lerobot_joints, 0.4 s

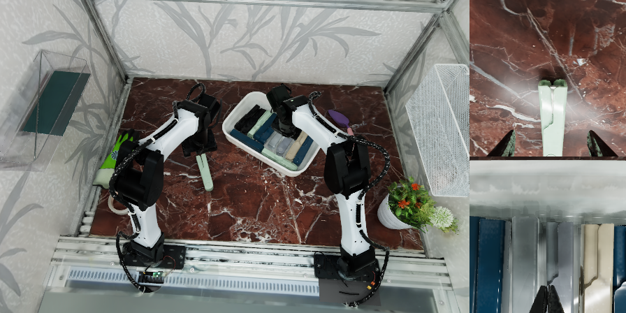R joints 27 131 112 -57 17 56, 462 -124 63, 32 -16 -93, -51 -86 -3, 0. L joints -21 107 85 -65 -4 -41, 339 188 88, 7 6 -100, 34 -94 -3, 63. Camera -134 45 950, 47 2 -88, 6 -100 1
{"right_j1.pos": 27.2, "right_j2.pos": 131.0, "right_j3.pos": 111.5, "right_j4.pos": -57.3, "right_j5.pos": 16.9, "right_j6.pos": 56.3, "right_grip.pos": 0, "left_j1.pos": -20.9, "left_j2.pos": 106.9, "left_j3.pos": 84.7, "left_j4.pos": -64.5, "left_j5.pos": -4.1, "left_j6.pos": -40.7, "left_grip.pos": 67}

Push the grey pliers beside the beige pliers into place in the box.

{"right_j1.pos": 27.2, "right_j2.pos": 134.5, "right_j3.pos": 113.7, "right_j4.pos": -58.1, "right_j5.pos": 17.1, "right_j6.pos": 56.2, "right_grip.pos": 0, "left_j1.pos": -20.9, "left_j2.pos": 106.9, "left_j3.pos": 84.7, "left_j4.pos": -64.5, "left_j5.pos": -4.1, "left_j6.pos": -40.7, "left_grip.pos": 67}
